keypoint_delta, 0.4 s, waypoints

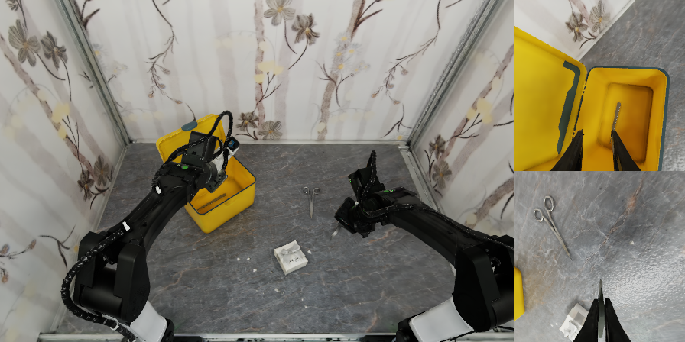R 266 784 458, -18 94 31, 76 33 -56, 7. L -115 673 569, 13 71 69, 72 41 -56, 30. Camera 879, 1 77 64, 100 -1 0

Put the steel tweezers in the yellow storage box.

R448473511430432546419439573 L545518438592426509572470511
